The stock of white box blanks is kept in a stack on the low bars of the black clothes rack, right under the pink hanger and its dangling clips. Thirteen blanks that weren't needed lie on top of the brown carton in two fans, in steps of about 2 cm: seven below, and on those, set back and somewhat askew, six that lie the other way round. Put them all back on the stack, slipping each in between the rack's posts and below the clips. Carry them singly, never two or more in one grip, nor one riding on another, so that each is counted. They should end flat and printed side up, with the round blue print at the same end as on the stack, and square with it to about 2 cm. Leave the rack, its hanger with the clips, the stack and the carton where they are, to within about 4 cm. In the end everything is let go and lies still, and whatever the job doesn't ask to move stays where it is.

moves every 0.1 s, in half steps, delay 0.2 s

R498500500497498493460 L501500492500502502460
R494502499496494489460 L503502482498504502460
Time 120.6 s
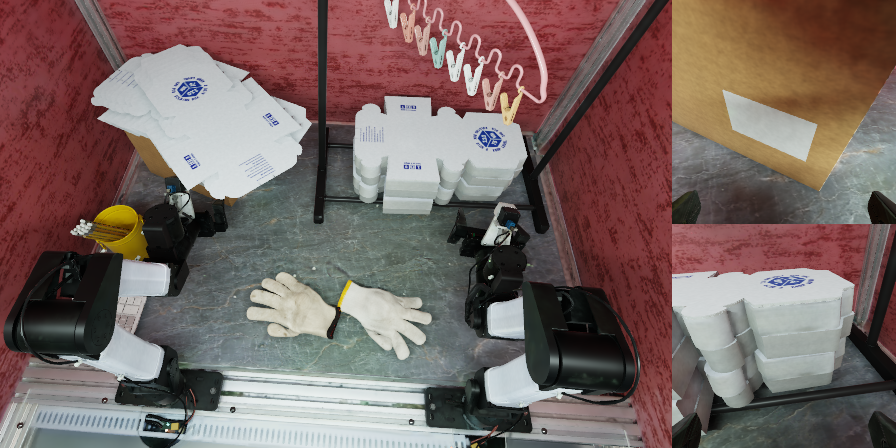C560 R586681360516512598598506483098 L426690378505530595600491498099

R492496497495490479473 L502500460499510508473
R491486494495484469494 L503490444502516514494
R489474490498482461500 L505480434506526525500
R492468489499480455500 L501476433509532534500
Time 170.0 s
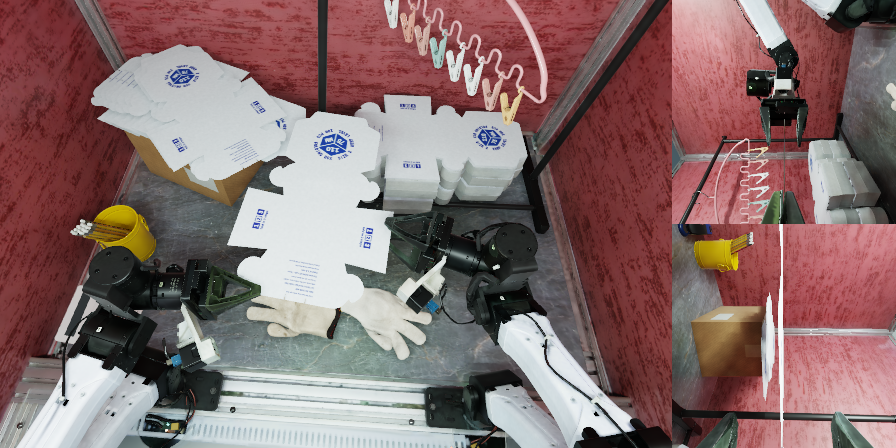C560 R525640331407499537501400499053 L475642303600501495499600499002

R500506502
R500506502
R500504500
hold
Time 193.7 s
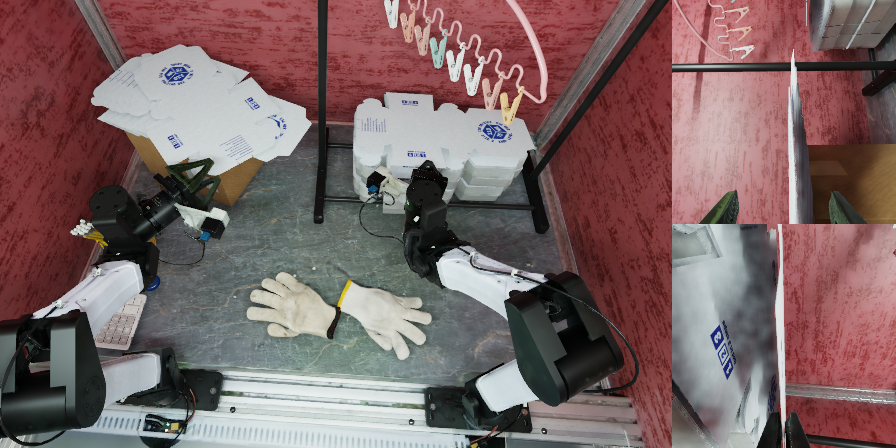C560 R555658379524514596506401513001 L446651369571500571501600499054

hold
hold
hold
hold
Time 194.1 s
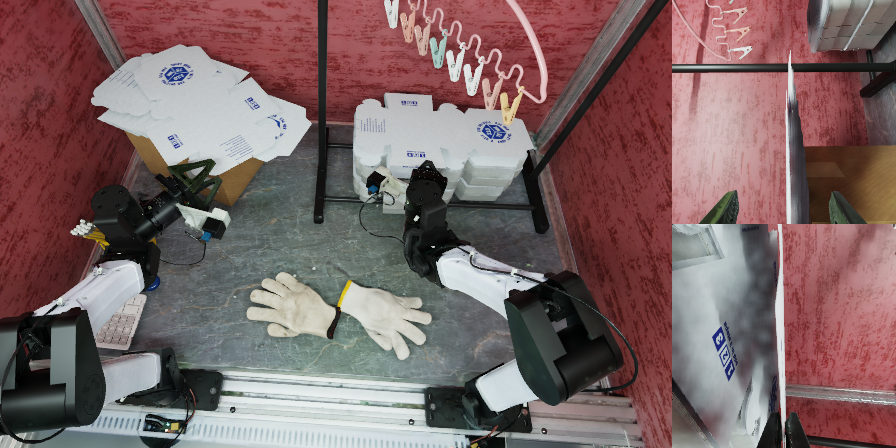C560 R555658379524514596506401513001 L446651369571501571501600498054

L500500500500500500460
L500500500500500500460
L500498500500500500464
L500500500500500500485
hold
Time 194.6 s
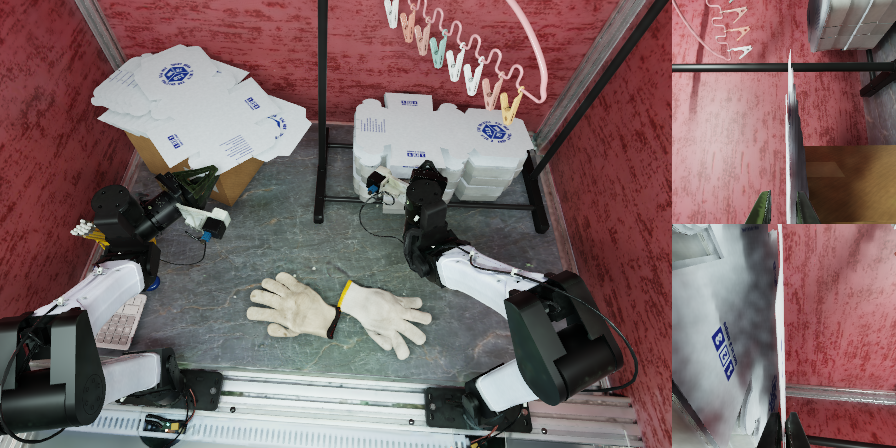C560 R555658379524514596506401513001 L446651369570501571501600498004

hold
hold
hold
hold
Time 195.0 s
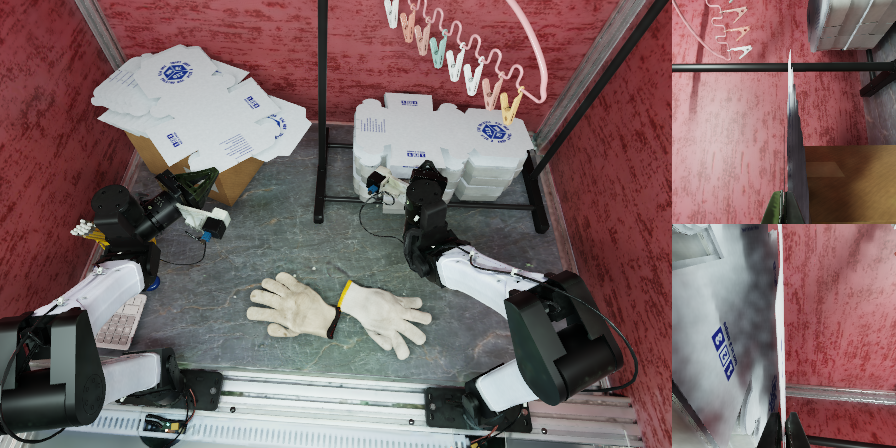C560 R555658379524514596506401513001 L446651369570501571501600498002

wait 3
R500500500500500500540 L500496500
R500500500500500500540 L500492500498500500499
R500516498482500501539 L501484496
R503534496465500501514 L499476494
R505540493451500502508 L500468486502502500499
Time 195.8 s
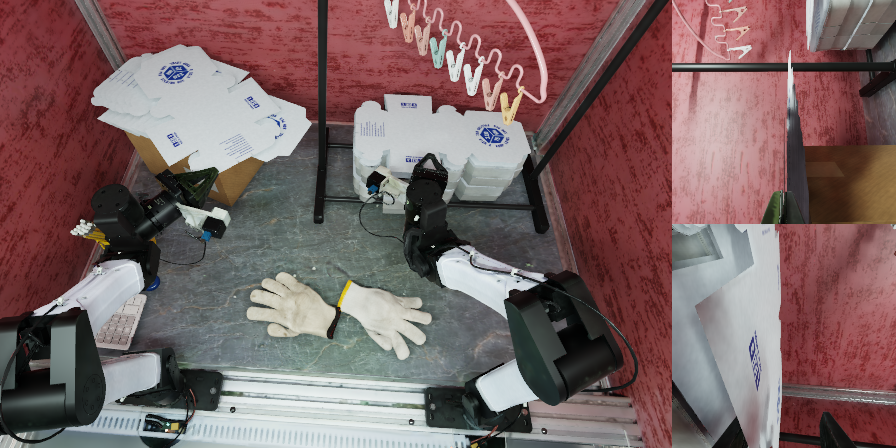C560 R555658379524515596506401514046 L446651370570501571501600497002

R506546485442498505500 L501464482
R509530481442500507500 L505464470504504499499
R507514479446500510500 L506464462502506498499
R504498472458502509500 L510468449502510500499
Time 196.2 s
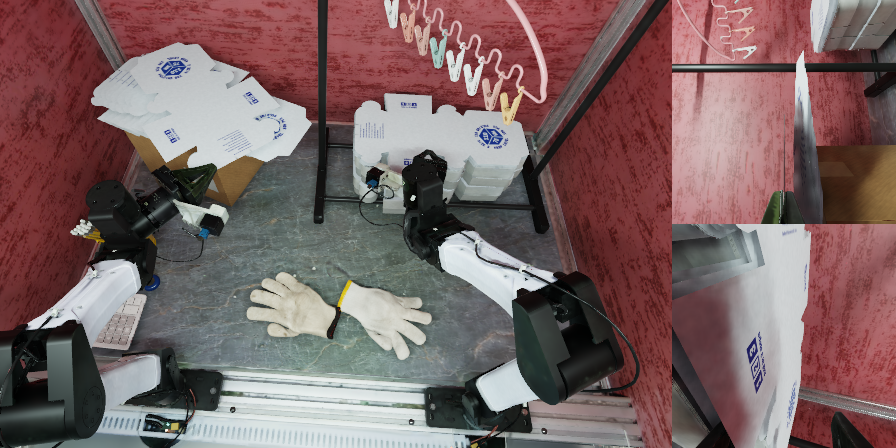C560 R555661381523535591508406534053 L446646368570500571501600499002

R503494466470504507500 L514476437498514500499
R497490443489502502500 L523488423496520499499
R492476424507502497500 L528500413494526499499
R490464423515500496500 L526516423490524498499
